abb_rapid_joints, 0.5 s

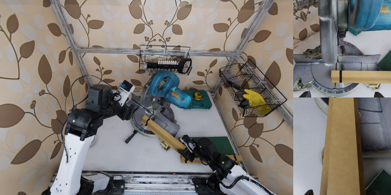R joints 35 38 22 -24 -9 -8, 185 -140 114, 52 57 -64, 73 -68 0, 62. L joints -19 76 114 -72 20 12, 267 151 447, 63 -58 -52, -68 -73 1, 67. Camera -92 96 909, 65 -2 -76, -1 -100 2
T_ROB_R: MoveAbsJ [35.2,37.9,21.5,-23.8,-9.1,-8.1], vmax, fine, tool0;
T_ROB_R: g_MoveTo 61.6;
T_ROB_L: MoveAbsJ [-19.5,75.5,114.2,-72.5,19.8,12.3], vmax, fine, tool0;
T_ROB_L: g_MoveTo 66.9;

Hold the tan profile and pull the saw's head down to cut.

T_ROB_R: g_MoveTo 9.2;
T_ROB_L: g_MoveTo 67.9;
